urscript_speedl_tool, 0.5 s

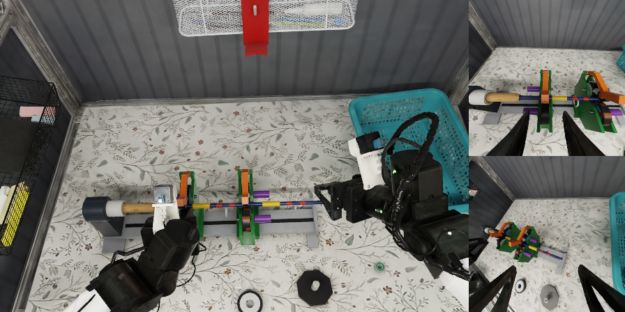R 156 661 336, -49 59 63, 87 32 37, 91. L -166 719 309, 0 53 85, 100 -1 1, 46. Camera 924, -6 85 53, 100 7 0

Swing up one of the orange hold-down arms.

speedl(in_tool([0.000, 0.000, 0.000, 0.00, 0.00, 0.00]), a=5) # right
rq_move(0) # right
speedl(in_tool([-0.001, -0.001, -0.001, 0.01, 0.00, 0.00]), a=5) # left
rq_move(126) # left
